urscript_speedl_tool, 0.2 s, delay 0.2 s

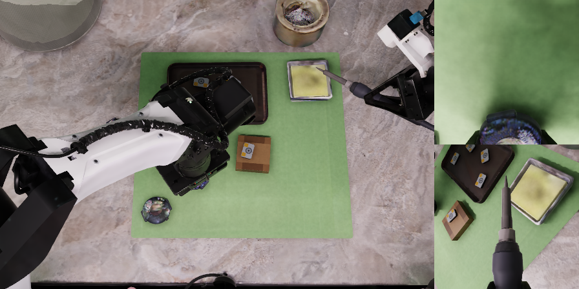R 239 750 330, -71 69 14, 62 51 60, 18. L -45 837 229, -1 100 0, 82 0 57, 44. Camera 859, -1 95 32, 100 1 0

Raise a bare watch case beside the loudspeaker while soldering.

speedl(in_tool([0.007, 0.014, -0.008, 0.04, 0.02, 0.04]), a=5) # right
rq_move(255) # right
speedl(in_tool([0.005, 0.001, 0.000, -0.01, 0.04, 0.00]), a=5) # left
rq_move(166) # left
